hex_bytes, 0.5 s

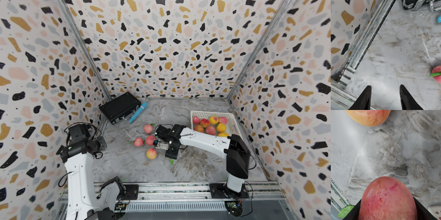R 53 702 248, -1 100 0, 25 0 97, 64. L -359 615 253, -25 87 42, 86 -1 51, 40. Camera 790, 1 77 64, 100 -2 0

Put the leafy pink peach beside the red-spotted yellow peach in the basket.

5429AE67E7EE7FD806815800800800800800800933
